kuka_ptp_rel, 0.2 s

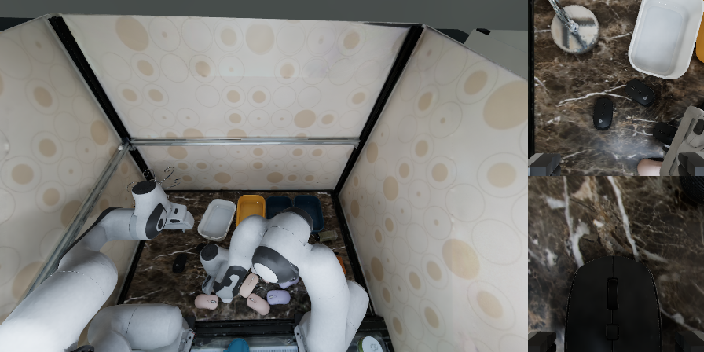R joints 45 31 13 -134 -22 163 58, 232 132 23, -1 0 -100, 91 -42 -1, 78. L joints -1 -38 0 -159 0 120 44, 328 298 316, -1 0 -100, 0 -100 0, 78. Camera -91 -49 1128, 66 -4 -75, -3 -100 3

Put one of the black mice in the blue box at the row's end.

R: PTP_REL {A1 -0.01, A2 -0.08, A3 0.03, A4 0.03, A5 0.10, A6 -0.07, A7 -0.08}
